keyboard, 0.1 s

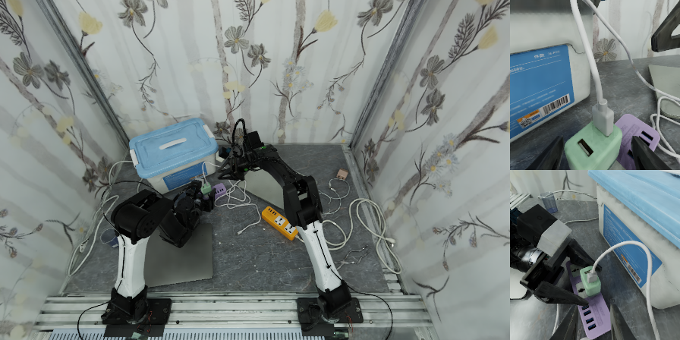R -136 753 589, -89 44 -10, -11 0 99, 29. L -205 833 569, 24 18 95, 97 1 -24, 62. Camera 887, 0 78 63, 100 0 0

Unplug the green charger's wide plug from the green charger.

R> f1
